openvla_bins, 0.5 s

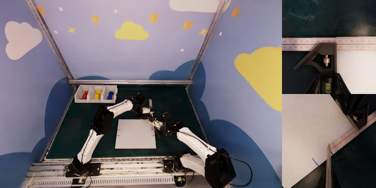R 118 262 865, -35 31 88, 60 -65 47, 7. L 31 190 987, 45 58 67, 1 75 -66, 28. Camera 891, 3 -67 -74

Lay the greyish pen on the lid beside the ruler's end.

107 133 133 148 140 188 0 128 128 128 128 128 128 0
